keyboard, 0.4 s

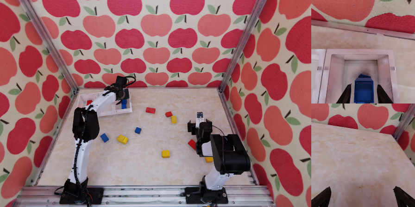R 257 803 520, 12 36 93, 98 -18 -6, 94. L -241 783 729, -10 76 64, 99 0 16, 41. Camera 873, -1 77 64, 100 1 0

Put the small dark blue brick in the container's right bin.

L> d8 r34 s15 k1 e2 z17
